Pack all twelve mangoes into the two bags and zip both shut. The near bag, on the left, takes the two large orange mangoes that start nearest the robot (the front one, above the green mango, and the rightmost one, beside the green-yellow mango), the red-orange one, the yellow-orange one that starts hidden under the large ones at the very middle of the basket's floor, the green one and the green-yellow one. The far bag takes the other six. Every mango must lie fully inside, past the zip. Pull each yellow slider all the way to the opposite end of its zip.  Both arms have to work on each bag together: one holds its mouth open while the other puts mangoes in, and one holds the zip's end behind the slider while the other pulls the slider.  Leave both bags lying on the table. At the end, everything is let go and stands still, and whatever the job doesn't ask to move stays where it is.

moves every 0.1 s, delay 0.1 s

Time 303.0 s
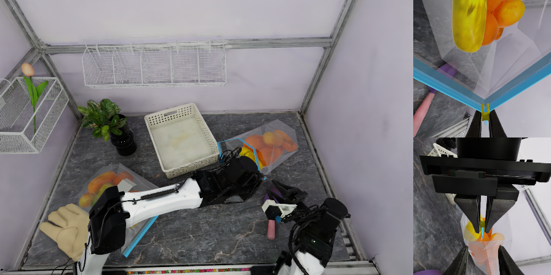C551 R549671339442511581536415538038 L545672346569555548541417537007

R504506517499506501500
R503504515500506500500
R500505514499505500500
R502505511499505501500
R503505511499505501500
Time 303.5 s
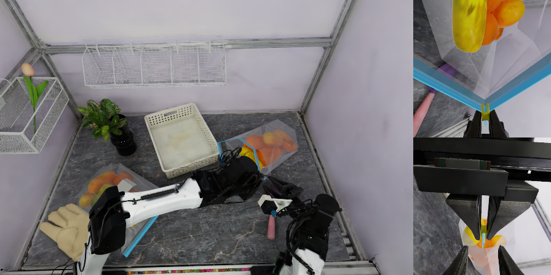C551 R548672343443511581536415537038 L545672346569555548541417537007

R502505511499505501500
R499506511498504501500
R500505510498504501500
R502505508499504501461
R504504506499504501461
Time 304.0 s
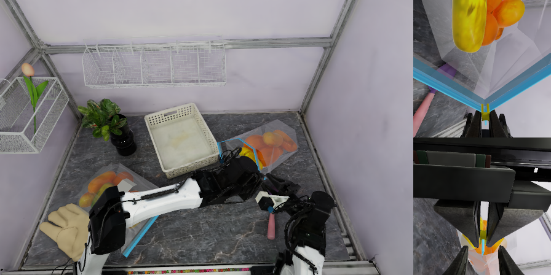C551 R547672346444512582537415537016 L545672346569555548540416537007

R504504505499504501484
R503504504499504501485
R503504504499503501485
R503504503499503501490
R503503503499503500490
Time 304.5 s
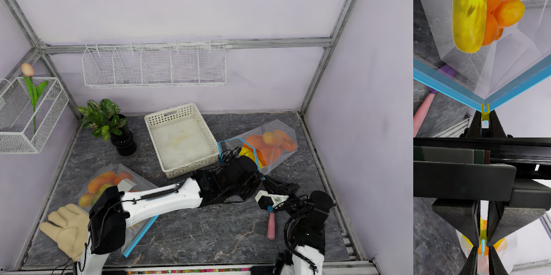C551 R547673346443511582537415537016 L545672347568555548541417537007

R504503502499503500490
R504503502499503500490 L501499498
R504503502499503500490
R503502502
R503502502
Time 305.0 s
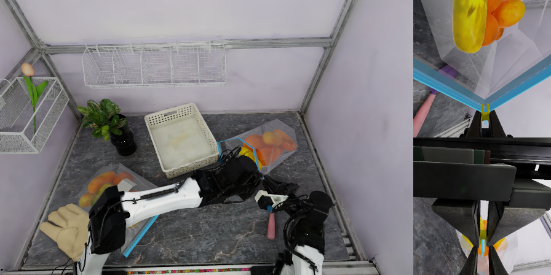C551 R546673346443511582538415537016 L545672347568555548541417537007

R503502501
R503502501
R503502501
R502502501
R502502501
R502502501
R502502501
R502502501
R502502501
R502502501499501500514
R502502501499501500508
R502501501499501500506
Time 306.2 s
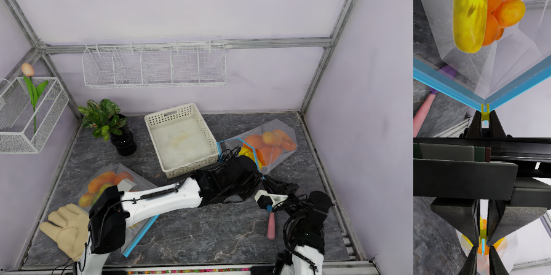C551 R549674348450513586540416536026 L545672347568555548539417539007

R492496496501494501500
R488493494503491501500
R488492494503491501500
R488493494503491501500
R491493492503492500500
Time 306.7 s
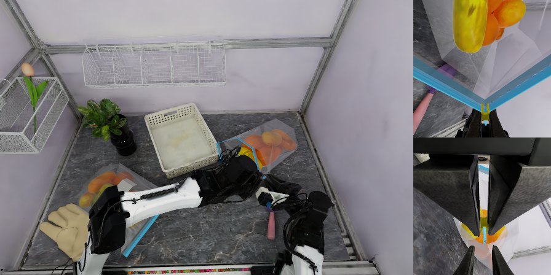C551 R550675348451514586541416537023 L545672347568555548539417539007

R495493491503493500500
R497494493503495500476
R495496494502495500476
R493497496501495500493
R494497496501496500500
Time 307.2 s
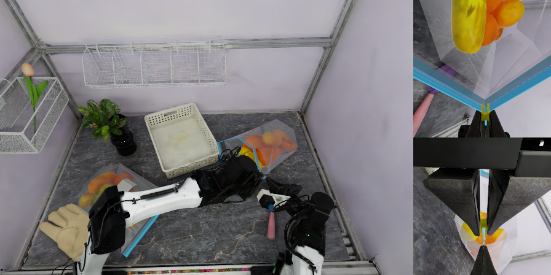C551 R550674347448512585539416536000 L545672347568555548540416537007

R495498497500497500500
R495498497500497500500
R496498498
R497497498
R498497499
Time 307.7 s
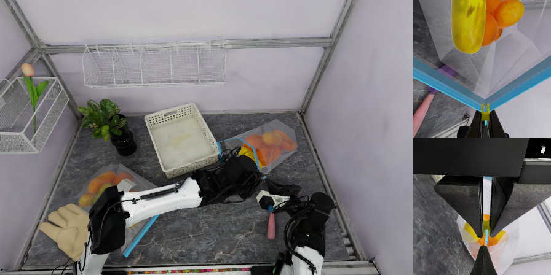C551 R549675346446513584539416538000 L545672347568555549540416537007

R499496500
R500496501
R500497501
hold
hold
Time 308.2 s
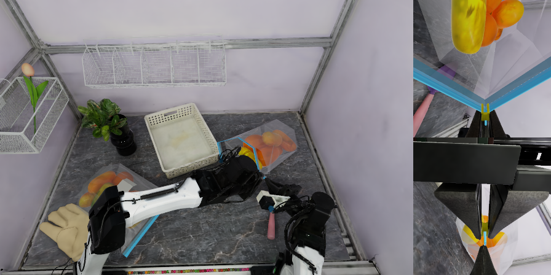C551 R548674346446512583539416537000 L545672347568555549540416537007

hold
R501500500500500500514
R501500500500500500513
R501500500500500500509
hold
hold
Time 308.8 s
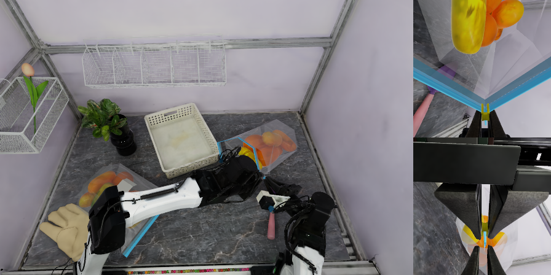C551 R548674346446512583538416537012 L545672347568555549540416537007

hold
R499499502
R499498504
R499498503501500500487
R500498503501501500487
R501499502
R501499502
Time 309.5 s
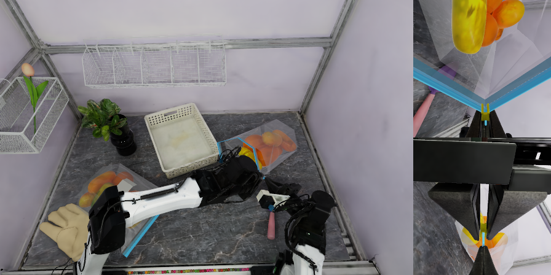C551 R548673347445512583539416538001 L545672347568555549540417538007

hold
R501499501
hold
hold
hold
hold
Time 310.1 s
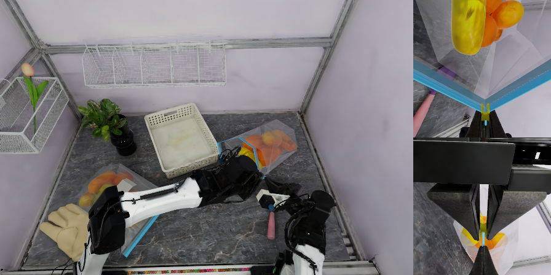C551 R548673347445512583539416538001 L545672347568555549540416537007

hold
hold
hold
L501502500
hold
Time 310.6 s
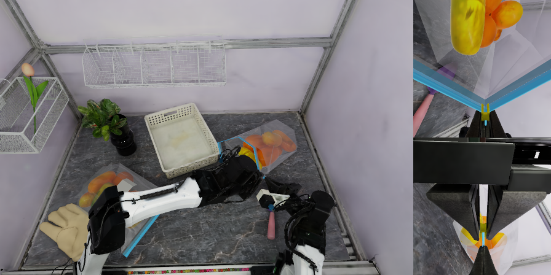C551 R548673347446512583539416537001 L545671347568554549540416537007

L499502501
L497502503
L496502505
L494502506
L493502506
L491503508
L489503510
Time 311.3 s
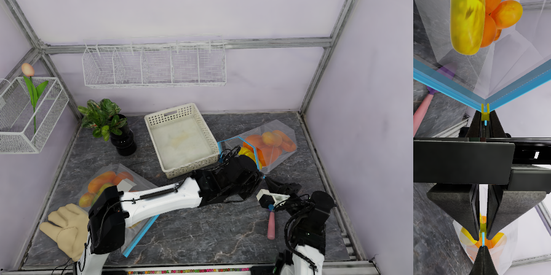C551 R548673347446511583539416537001 L545671347569554549540416537007

L487503512
L486503512
L484503513
L482502515
L482503516
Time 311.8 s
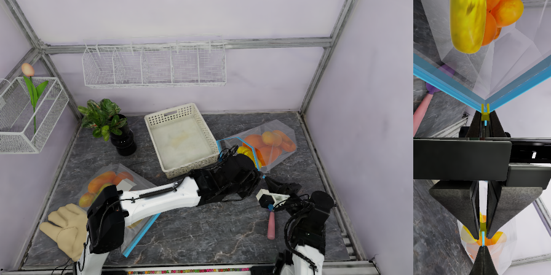C551 R548673347446512583539416537001 L544671348571553547539416537007

L483502515
L483502516500498502494
L483502515500498502494
L483502515500497503494
L483502515501497503494
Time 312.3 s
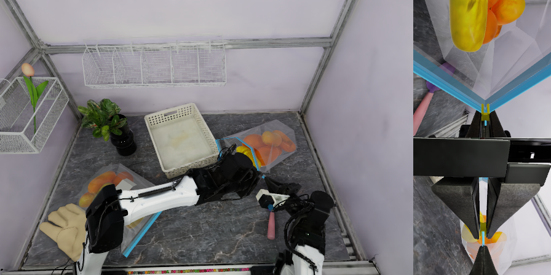C551 R548673347446512583539415537001 L544671348572553545539416537007

L483502515501496503494
L484502515501496503494
L486502515501495503494
R502501502 L488503515501495503494
R502501502 L488503515502494503494
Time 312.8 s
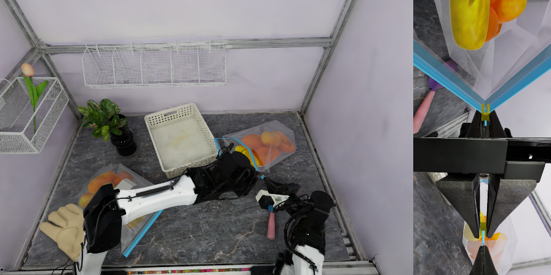C551 R547673346444511582538416538001 L543671348573553543540416537007

R502501502 L489503514502494503494
R503501501 L489502514502494503494
R503501501 L489503514502494503494
R502501501 L490503514502494503494
R503501501 L490503514502494503494
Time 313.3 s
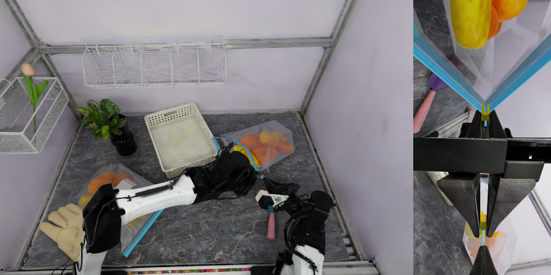C551 R547673346444511582538416538001 L543671348573554543540416537007

R503501501 L490503514502494503494
R503501501 L491503513502494503494
R503501501 L491503513502494502494
R503501501 L492502513502495502494
R503501501 L492503512502495502494
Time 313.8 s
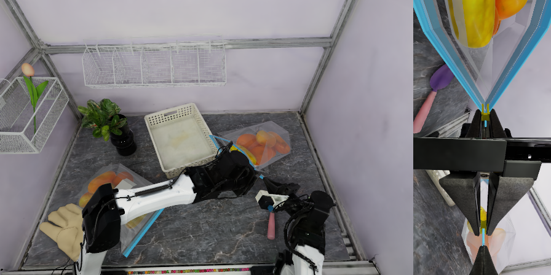C551 R547673346444511582538416538001 L542671348572554543540416537007

R503501502 L494502511502495502494
R503501502 L496502508501496501494
R502501501 L500502503501497501494
L504501497
L507501493
